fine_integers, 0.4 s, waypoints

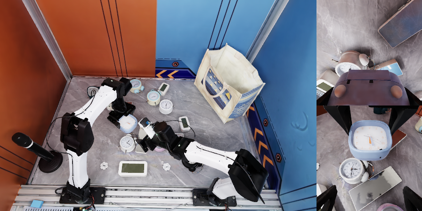R 254 30 154, 51 67 -55, 80 -60 0, 93. L 334 137 136, -12 -11 -99, 80 -60 -3, 88. Camera -139 -19 964, 57 -2 -82, 1 -100 3
25355,3029,15416,-21894,-10901,-11828,9335,33391,13746,13642,27549,13867,-2485,8839

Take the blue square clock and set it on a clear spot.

25353,3028,15411,-21895,-10901,-11826,9400,33422,13541,14269,27552,13649,-2391,4730
